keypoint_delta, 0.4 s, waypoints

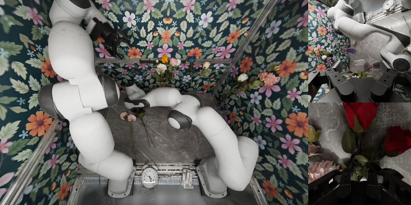R -155 889 567, 8 99 -12, 84 -1 54, 26. L -158 312 583, 64 70 -31, -74 68 0, 85. Camera 916, 0 79 61, 100 0 0

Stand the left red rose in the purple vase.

R498503501496501500504500505 L500500500
